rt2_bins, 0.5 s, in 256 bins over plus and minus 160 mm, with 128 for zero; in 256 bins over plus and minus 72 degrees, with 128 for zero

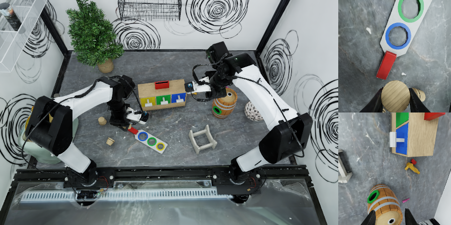R 295 -181 213, 32 13 -94, 93 12 34, 41. L 212 165 74, -12 -2 -99, -99 10 11, 34. Camera -199 -8 881, 51 -2 -86, -2 -100 1

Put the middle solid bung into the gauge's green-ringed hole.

0 128 128 128 128 128 128 144 113 100 140 59 128 130 195
